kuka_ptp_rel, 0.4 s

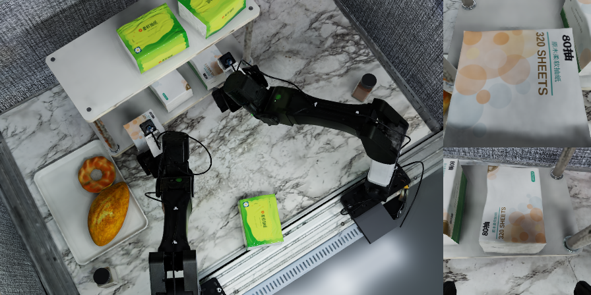R joints 34 103 77 -20 25 20, 441 -95 175, 76 -1 -65, 4 -100 6, 89. L joints -28 92 56 -9 -23 -22, 402 164 138, 75 5 -66, 5 -100 -1, 77. Camera -46 227 1465, 25 -15 -96, -52 -85 0

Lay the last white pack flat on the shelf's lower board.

R: GRIP(89.6)
L: PTP_REL {A1 4.06, A2 8.94, A3 8.43, A4 1.55, A5 2.93, A6 2.76}
L: GRIP(65.4)
